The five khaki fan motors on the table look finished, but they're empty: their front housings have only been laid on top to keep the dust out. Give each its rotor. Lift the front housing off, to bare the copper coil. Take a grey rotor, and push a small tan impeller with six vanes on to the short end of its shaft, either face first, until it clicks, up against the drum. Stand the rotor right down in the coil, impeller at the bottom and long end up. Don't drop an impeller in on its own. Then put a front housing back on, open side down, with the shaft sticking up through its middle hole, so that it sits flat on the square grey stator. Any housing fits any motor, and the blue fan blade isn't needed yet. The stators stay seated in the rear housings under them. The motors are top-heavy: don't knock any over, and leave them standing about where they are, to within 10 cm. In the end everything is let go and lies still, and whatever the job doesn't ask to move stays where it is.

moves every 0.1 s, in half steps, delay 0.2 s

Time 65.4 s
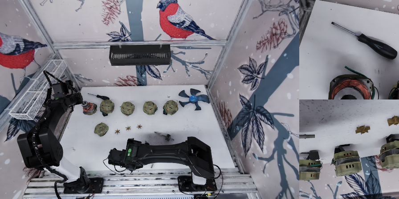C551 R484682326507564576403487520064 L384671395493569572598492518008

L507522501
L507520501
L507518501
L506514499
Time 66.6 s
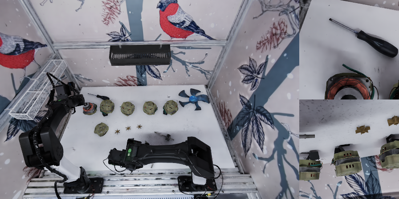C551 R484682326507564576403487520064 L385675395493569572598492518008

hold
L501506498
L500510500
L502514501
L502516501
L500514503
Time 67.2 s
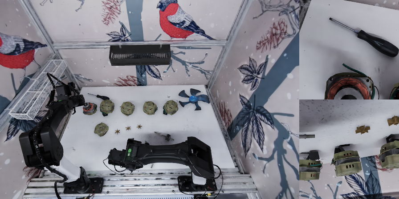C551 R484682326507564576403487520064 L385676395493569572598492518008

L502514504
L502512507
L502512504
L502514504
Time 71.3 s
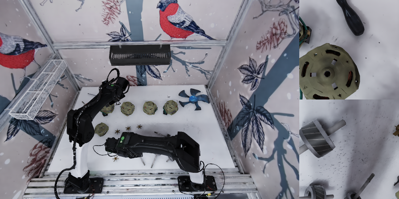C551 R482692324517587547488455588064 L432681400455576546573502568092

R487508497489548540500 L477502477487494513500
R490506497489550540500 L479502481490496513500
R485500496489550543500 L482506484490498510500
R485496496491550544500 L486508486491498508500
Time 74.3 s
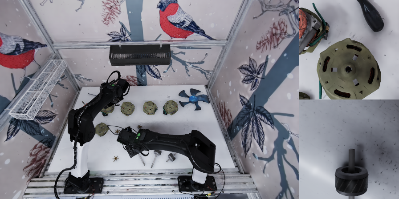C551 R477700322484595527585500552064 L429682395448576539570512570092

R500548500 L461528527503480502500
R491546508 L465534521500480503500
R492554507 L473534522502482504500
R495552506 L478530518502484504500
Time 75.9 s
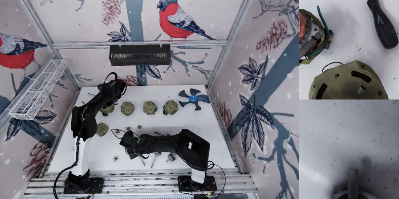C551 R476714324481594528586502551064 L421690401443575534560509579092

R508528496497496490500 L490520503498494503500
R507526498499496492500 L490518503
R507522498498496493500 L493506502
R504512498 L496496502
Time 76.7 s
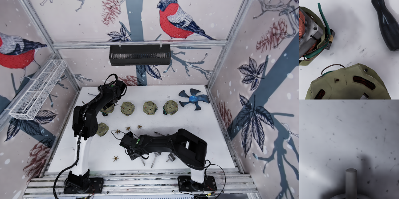C551 R477717324484595527585500552064 L420693402442575532558510581092

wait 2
L501506498
L502512497
L501516496
L501522496
L502524497
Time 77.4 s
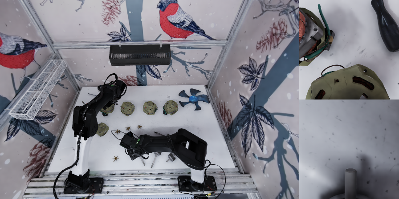C551 R477717324484595527585500552064 L420693402442575532558510581092

L504522498
L503522500
L504518498
L504512501
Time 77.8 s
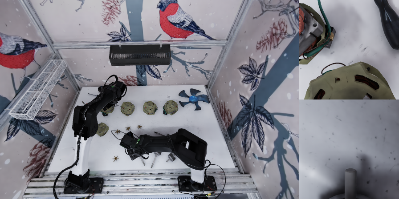C551 R477717324484595527585500552064 L420696401441575531558512581092

L504506501
L504504501
L504504501
L503504500
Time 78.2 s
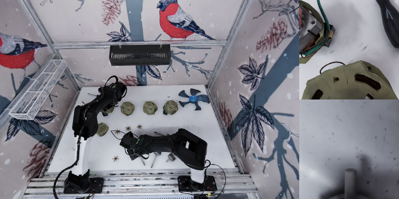C551 R477717324484595527585500552064 L420697401441575531558511581092

L504504498
L504502498
L504498501
L502494501
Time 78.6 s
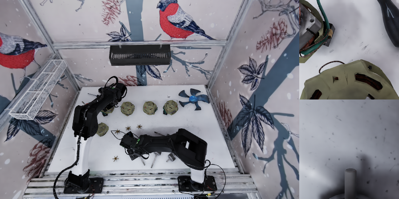C551 R477717324484595527585500552064 L420698401441575531557511581092

L502494501
L500494500
L500494500
L500496500
L500496500
L500496500
L500496500
L500496500
L502496501
L502496501
L502496501
L500496500
L500496500
L500496500
L502496501
R500500500500500500460 L502496501500500500477
R500500500500500500460 L502496501500500500477
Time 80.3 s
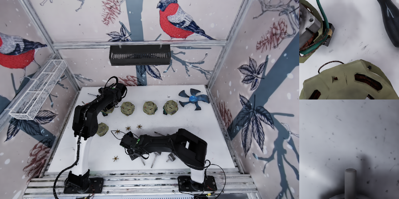C551 R477717324484595527585500552064 L420698401441575531557511581092

R500500500500500500460 L500496500500500500487
R500500500501500498460 L500496500500500500488
R500500500501500498460 L500496500500500500488
R500500500501500498460 L500496500500500500488
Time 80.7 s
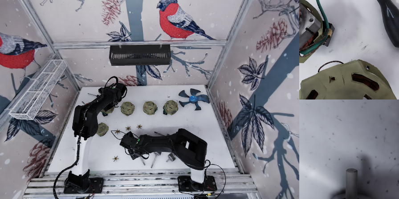C551 R477717324484595527585500552043 L420698401441575531557511581081

R500492500 L502494501
R502484501 L502492501
R502464501 L503486502
R502446501 L502484501
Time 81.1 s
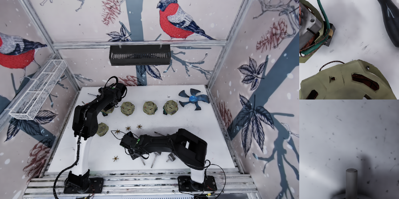C551 R477717324484595527585500552043 L420698401441575531557511581081

R501418506506494505490 L503474502
R496394512513488513490 L502472501
R496372518519478520490 L503466500
R497360520525470527490 L504468498
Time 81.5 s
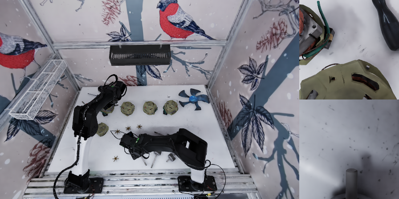C551 R480715323488596525585497553043 L420694402442574532557510581081

R495382522523472523490 L504480495
R502388520525466523490 L503482490496504502490
R509392515527460521490 L502484481493506502490
R513396516529454525490 L494476465496514502490
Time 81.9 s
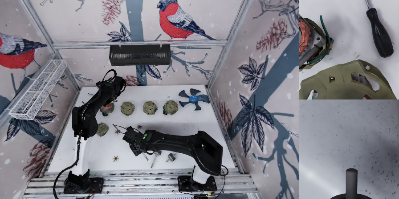C551 R480699325476592531578500562043 L420685403442574534557507582081

R509396517530452529490 L487466452498522499490
R501420518532450530490 L478466434504532495490
R490440515532450533490 L476470440511538493490
R480450512528458529490 L486486466511534493490
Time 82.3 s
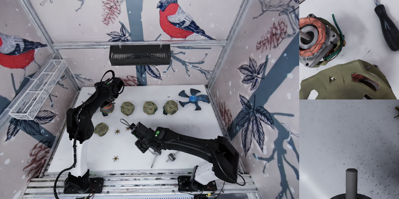C551 R486689327465587533566498575043 L419681395444575535562511578081

R476448514530458534490 L479492478513538493490
R472438519533456539490 L472500481515542491490
R474436517531462538490 L475508477511538493490
R474436517533460539490 L467490487513542493490
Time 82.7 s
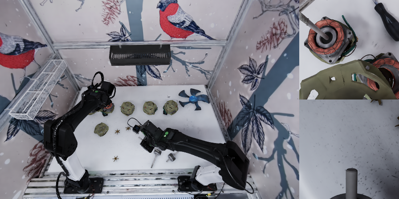C551 R489691328455584531552496585043 L414676384453575546574506567081

R471438518536456541490 L464484497517548491490
R472442516533460539490 L470494496512544494490
R474444517536460538490 L464494500512544494490
R469440516537458540490 L470492512512546494490
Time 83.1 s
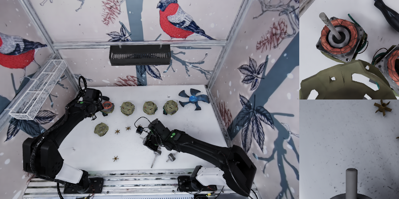C551 R492692330444578529539494592043 L404675375463575555584501555081

R470440515537458540490 L469496511512548494490
R469436514533468536490 L480496515511538496490
R467434512533468536490 L492496519511536496490
R469436511531468535490 L497496520511534496490
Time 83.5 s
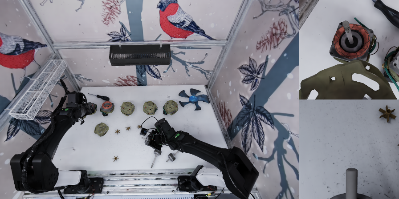C551 R494695331435572526528491596043 L395673372474574561590497543081

R474440510531470532490 L494500518511532496490
R476444511529472531490 L486498514512526497490
R474446507528474529490 L494496518512524497490
R474446507525478527490 L502496520512522497490
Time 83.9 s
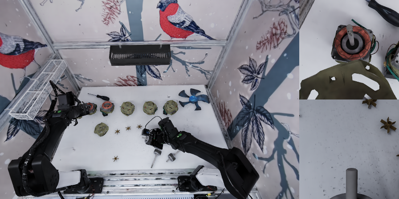C551 R494694332429566523519487597043 L391673371482574564594495533081

R474448507524478524490 L501496521512520497490
R477452507523480523490 L498496519512518497490
R478454508523480523490 L494494518511518499490
R479456507520480523490 L494494518511516499490
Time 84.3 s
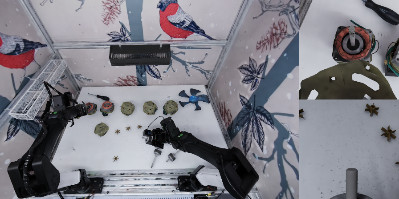C551 R494694332424562521514483598043 L389673371487574566596493527081

R478454505518484522490 L500496520511516499490
R476452504518486519490 L505496519511514499490
R475450503518488519490 L507496521511512499490
R476450504518488519490 L507496521511510499490
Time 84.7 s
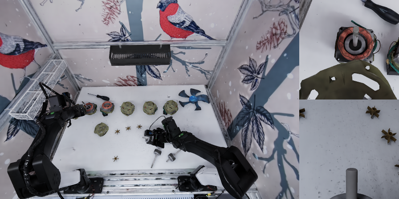C551 R494695333423560520511482598043 L387672371489574567597493524081

R478450505516488518490 L504496521510508500490
R481456505515490517490 L504496521510506500490
R485462503512494514490 L502498520510506500490
R489468504510496510490 L502500514507504501490
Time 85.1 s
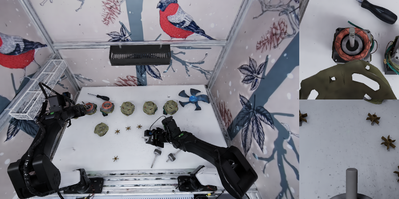C551 R493693333420557519508480598043 L388672371491573568597492521081

R493478505508500506490 L500500510
R498490503 L499500507
R499496504 L499500504
R502500504 L499504502
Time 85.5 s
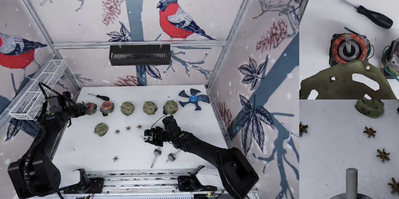C551 R491689333417552519507475597043 L388672373493570571598492519081

R502502504 L500506500
L500506500
L500504500
hold
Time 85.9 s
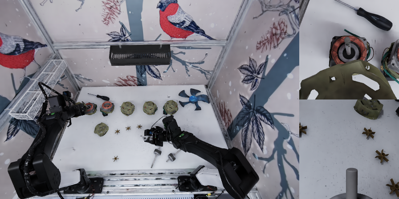C551 R491688333416551519507475597043 L388671373493570571598492519081

hold
hold
hold
hold
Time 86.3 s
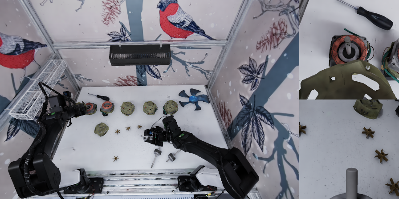C551 R491689333417551520507475596043 L388672373493570571598492519081

hold
hold
L496500518
L494502536
L490498561
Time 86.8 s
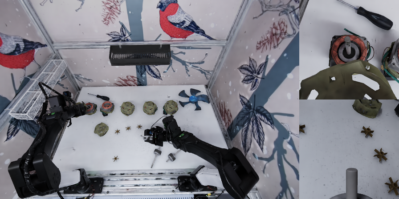C551 R491689334417552520508474596043 L388672374493570571598491519081

L486486578
L487484584509500502490
L489486578510500503490
L490490561509498502490
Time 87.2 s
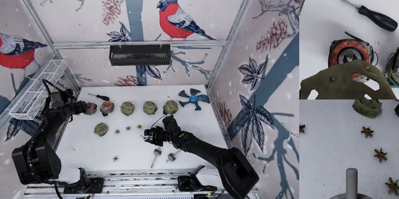C551 R491689334417552520508474596043 L387675382494573568598491519081

L493496548509498502490
L495498539509498502490
L497498533509498502490
L496498530507498501490
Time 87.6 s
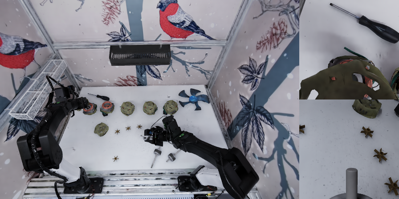C551 R491689334417552521508474596043 L385678390494573568598492518081

L497492526507498501490
L498490522510498500490
L500490520510498500490
L501496518510498500490
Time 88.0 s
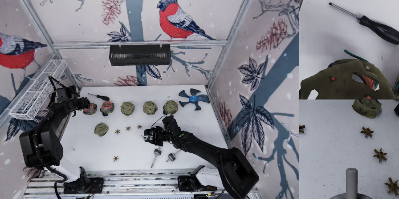C551 R491688334417552521508475596043 L385681392494573568598492518081

L502502514506498499490
L501510508
L501512506
L502510504
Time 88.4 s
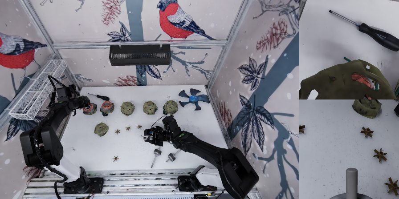C551 R491688334417552521508475596043 L385680394493571570598492517081

L502506504
L502506501
L502506501
L502506501
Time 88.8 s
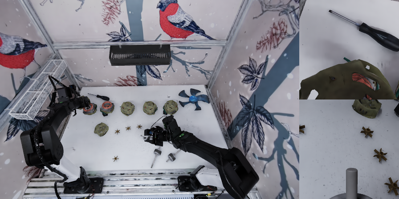C551 R491689334417552521508475596043 L385680394493571570598492518081

L502506501
hold
hold
hold
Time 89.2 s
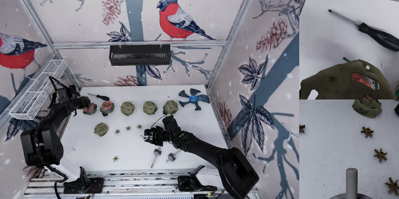C551 R491689334417552520508475596043 L385681394493570571598491518081

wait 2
L500504500
L502508501
L502514501
L502516501
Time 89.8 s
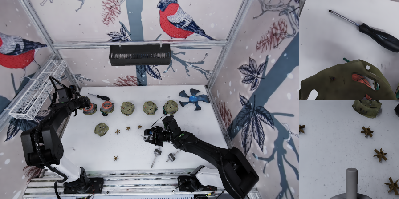C551 R491689334417552520508475596043 L385681394493570571598491518081

L502516501
L502514504
L502514504
L502514504
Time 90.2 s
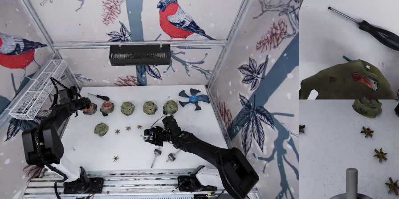C551 R491689334417552520508475596043 L385684395493571571598491518081

L502514504
L501514506
L501512506
L501514506
